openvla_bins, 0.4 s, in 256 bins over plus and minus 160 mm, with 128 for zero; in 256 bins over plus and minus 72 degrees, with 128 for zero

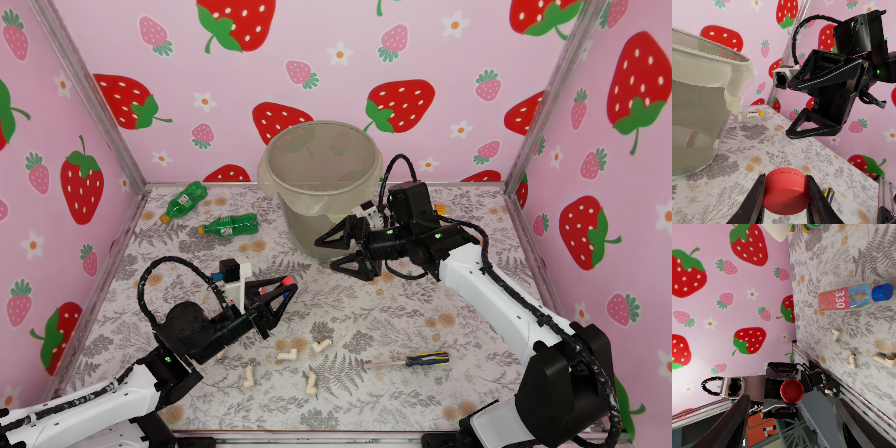R -12 57 738, -91 18 37, 39 68 62, 68. L -93 116 724, 78 -51 35, 56 34 -75, 29. Camera 875, -1 -64 -76

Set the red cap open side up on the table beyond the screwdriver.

94 155 131 119 122 127 183 128 128 128 128 128 128 46
